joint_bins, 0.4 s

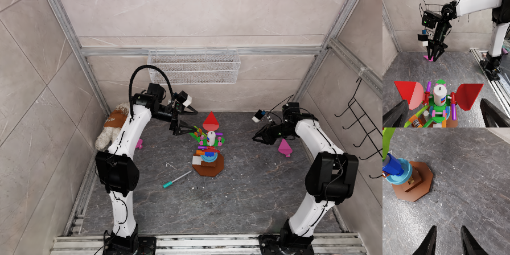R joints -5 106 90 -55 -37 -48, 421 -249 173, 31 57 -76, 77 -62 -15, 31. L joints -13 116 121 -69 72 60, 382 51 334, -9 -96 -28, -100 8 6, 91. Camera -122 67 897, 64 -1 -77, -1 -100 0

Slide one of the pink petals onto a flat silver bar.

116 130 127 126 148 142 101 128 131 136 120 128 133 251
